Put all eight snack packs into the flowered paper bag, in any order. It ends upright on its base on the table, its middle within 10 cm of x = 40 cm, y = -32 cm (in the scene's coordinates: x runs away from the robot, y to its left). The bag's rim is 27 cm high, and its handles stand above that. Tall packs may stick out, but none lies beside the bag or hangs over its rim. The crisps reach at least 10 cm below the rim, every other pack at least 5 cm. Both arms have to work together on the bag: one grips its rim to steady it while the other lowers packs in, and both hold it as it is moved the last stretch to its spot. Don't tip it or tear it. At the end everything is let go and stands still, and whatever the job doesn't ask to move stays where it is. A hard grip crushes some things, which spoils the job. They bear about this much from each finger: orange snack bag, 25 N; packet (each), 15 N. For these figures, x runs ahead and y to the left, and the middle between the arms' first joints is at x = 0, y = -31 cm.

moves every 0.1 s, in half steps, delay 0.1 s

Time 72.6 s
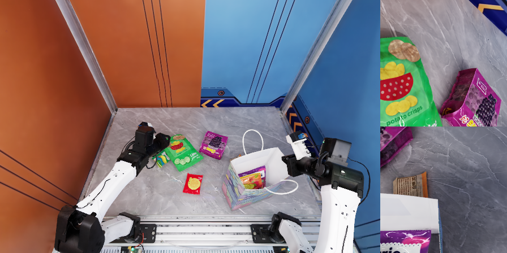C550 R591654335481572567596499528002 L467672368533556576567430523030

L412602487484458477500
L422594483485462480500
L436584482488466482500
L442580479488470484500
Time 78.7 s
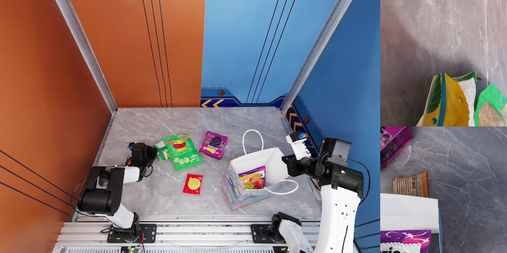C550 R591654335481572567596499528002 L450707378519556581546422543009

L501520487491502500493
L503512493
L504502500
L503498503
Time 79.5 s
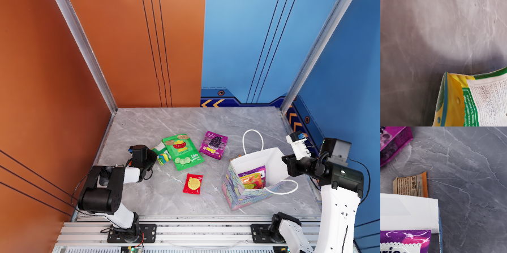C550 R591654335481572567596499528002 L450712375518563576547427549008

L504482511508500497493
L503482512507500499493
L501482512507500499493
L501482512507500499493
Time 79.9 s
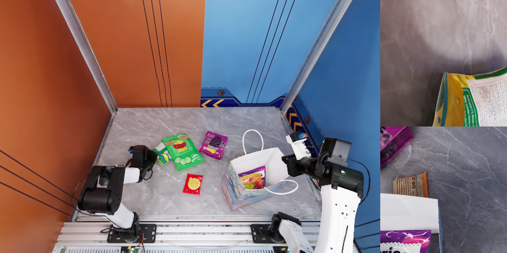C550 R591654335481572567596499528002 L450712375519562576547426549008

L485474509507500499493
L471464507507500499493
L455450504507500499493
L439434504508498501493
L438412512514498504493
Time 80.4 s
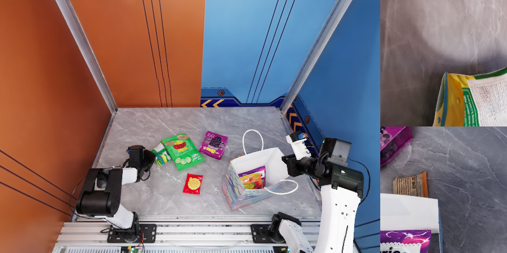C550 R591654335481572567596499528002 L446712372521565573546428552008

L442390522519502506493
L464358541526508511493
L482332555532514516493
L517314560538522523493
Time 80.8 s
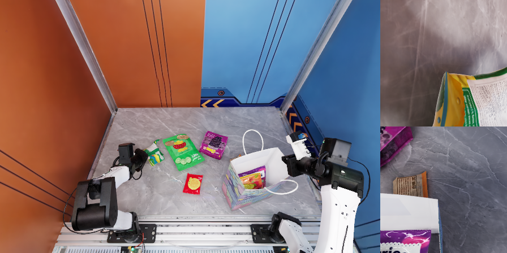C550 R591654335481572567596499528002 L440702372521567571549430552008

L539310559538526528493
L568308550539530530493
L582304543540530533493
L584300528545528533493
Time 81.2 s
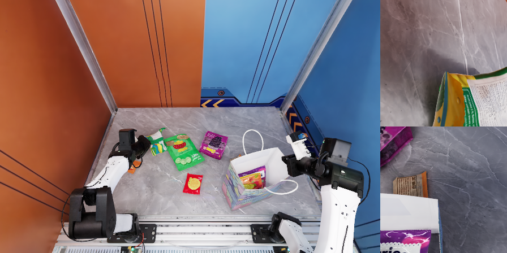C550 R591654335481572567596499528002 L451682377528563572565432534008

L583294519545528531493
L583294506548526530493
L585292496550526526493
L587298482549526522493
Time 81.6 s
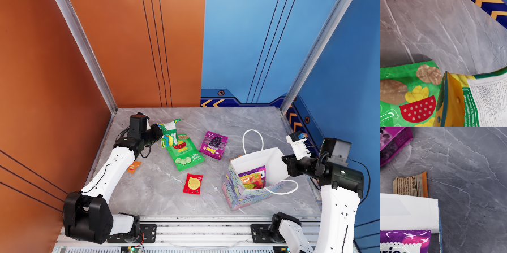C550 R591654335481572567596499528002 L469660377535559572579439511008

L585300472550526520493
L583302460552526516493
L582304453553526515493
L583310445552526512493
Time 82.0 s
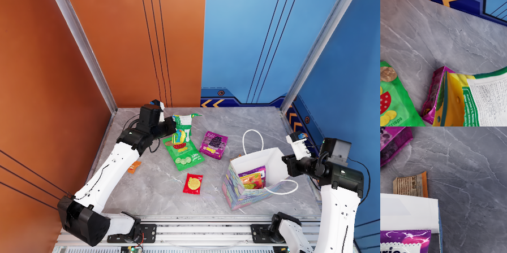C550 R591654335481572567596499528002 L487640369546553571584449485008

L581318440550526511493
L583332436550526511493
L583342432548528510493
L588358425547528512493
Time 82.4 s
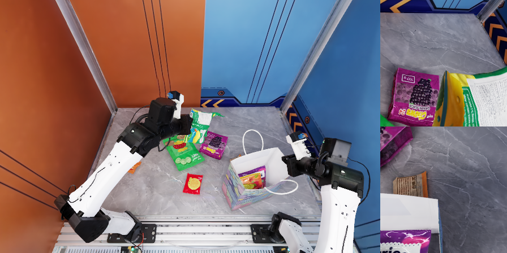C550 R591654335481572567596499528002 L505622355558548566582461457008

L592368420545530511493
L597394418544530513493
L598416421542528514493
L597446429539526520493
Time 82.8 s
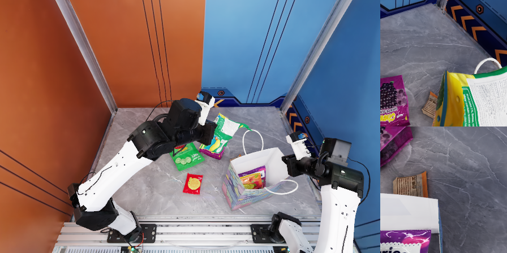C550 R591654335481572567596499528002 L525614338567549556571479433008

L596462436537522521493
L585474446534518517493
L574480452533514515493
L556480462529510508493
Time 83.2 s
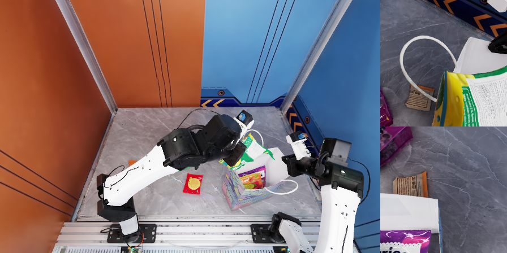C550 R591654335481572567596499528002 L544621324567558546557500418008

L549472469529508504493
L542468475526506501493
L542464479526504496493
L527452494520498489493
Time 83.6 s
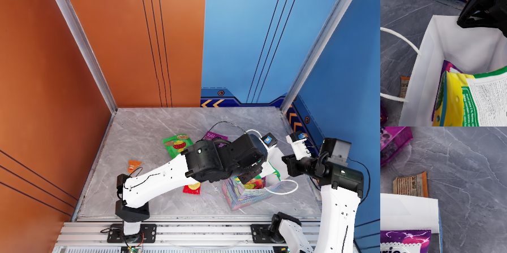C550 R591654335481572567596499528002 L552628315563565543546513412008

L511442509516494483493
L499430522515490476493
L497426523514488473493
L497426523512488473493
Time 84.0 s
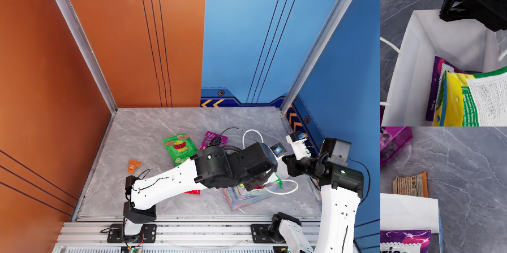C550 R591654335481572567596499528002 L554631313562566542543517411008

L497426523512488473493
L498428519510490474493
L499432513509494475493
L499438506506496476493
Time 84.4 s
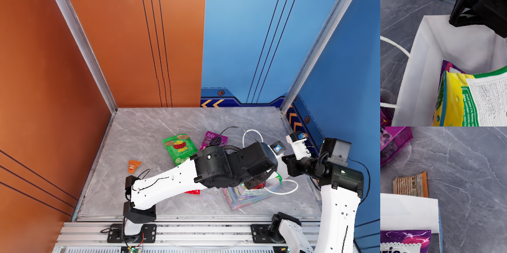C550 R591654335481572566596499528002 L554627315562562547547519414008

L500454504504498482493
L501474503500498489493
L506496501
L506510501
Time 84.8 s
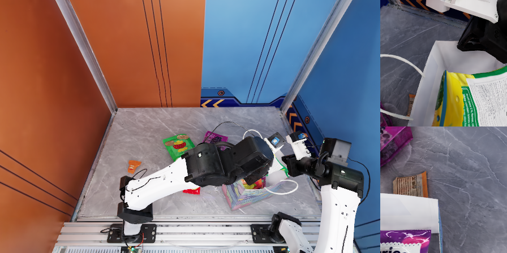C550 R591654335481572566596499528002 L553619315567555549549516415008

L506516501
L506516501
L506516501
L506516501
L506516501
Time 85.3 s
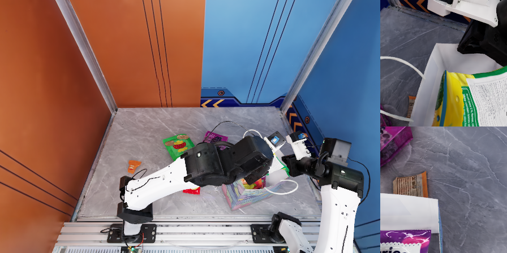C550 R591654335481572566596499528002 L553619315567555549550516415008

L506516501
L504514500
L503510499
L500506500
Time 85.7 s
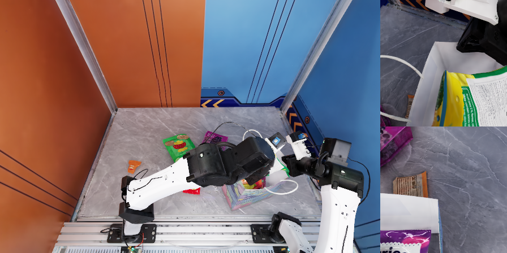C550 R591654335481572566596499528002 L554621315567556549550516415008

L498504499
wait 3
L489496500513492506493
L479488502526484510493
L474484504538476513493
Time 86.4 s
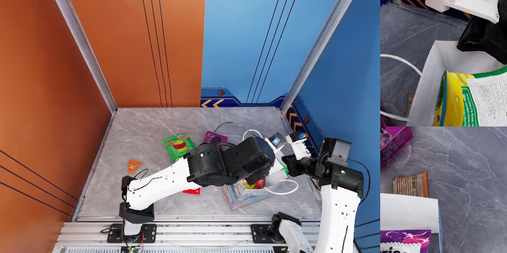C550 R591654335481572566596499528002 L553621316565555553552519417008

L472480503544472515493
L485496509542474519493
L497506521539476520493
L523532528530484522493
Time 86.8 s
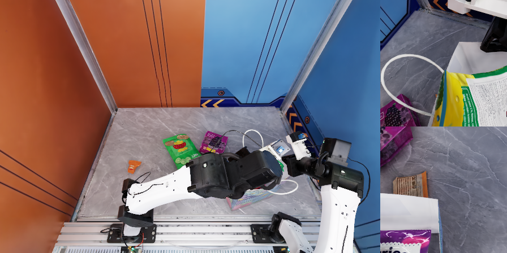C550 R591654335481572566596499528002 L552619316556549567558535426008

L543550526523490521493
L555562520512498518493
L555562518505504513493
L547566517492504508493
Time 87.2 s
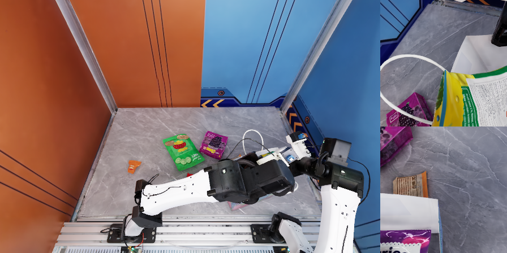C550 R591654335481572566596499528002 L559629318549550571555546430008

L541570520479506502493
L536574522469502497493
L535582520459500493493
L532582516451498492493
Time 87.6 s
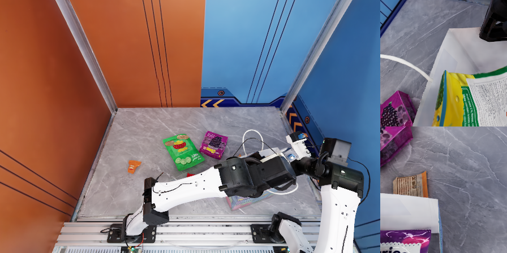C550 R591654335481572566596499528002 L564640323549559564554537424008

L527582512449498491493
L525576509449502491493
L519568506452504494493
L521570503459508499493
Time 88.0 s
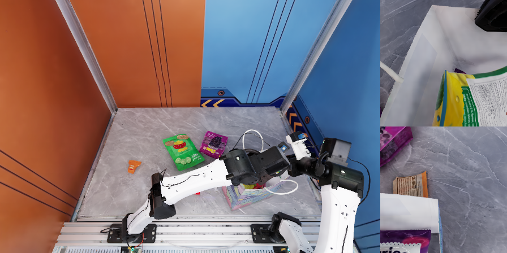C550 R591654335481572566596499528002 L567651327551570549557515419008

L522576499465510504493
L520576494474512508493
L514562489483512510493
L507544488490510507493
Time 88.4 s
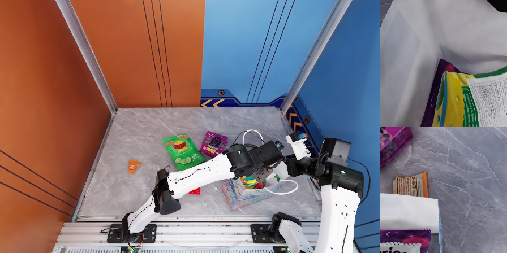C550 R591654335481572566596499528002 L569662329550578537554505416008

L504542491494510508493
L503544493497510512493
L502532495500510509493
L503530497500510509493
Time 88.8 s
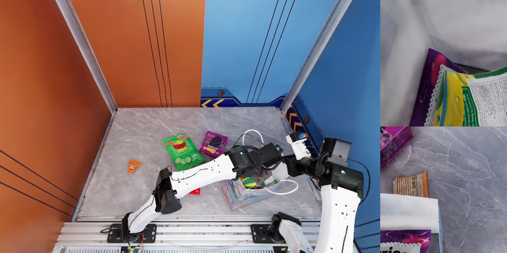C550 R591654335481572566596499528002 L570667328548581533552504414008

L502532496499510508493
L502532496499510508493
L501536494499510508493
L500538491498510510493
